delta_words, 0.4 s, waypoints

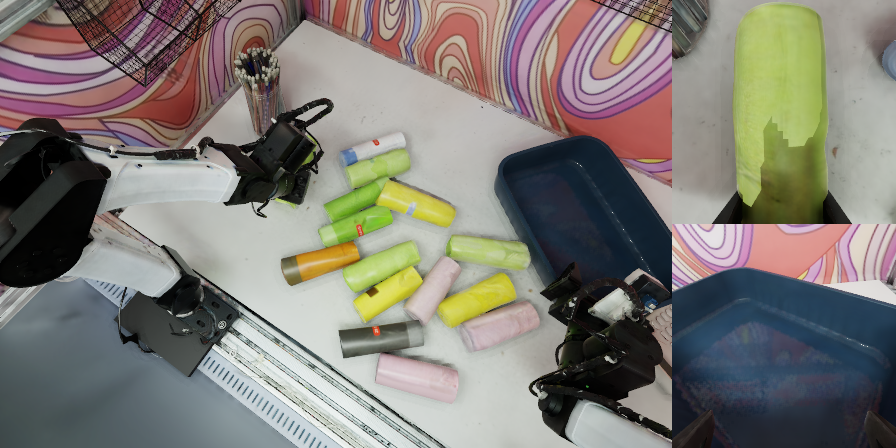R 436 608 142, 54 32 78, 81 7 -59, 92. L -97 662 378, 12 85 51, 95 5 -31, 39. Camera 699, -1 92 39, 100 1 0

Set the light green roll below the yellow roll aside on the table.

R right 0 L left 10 down 18 near 2 tipnear 2 ccw 1 tipleft 2 open 22
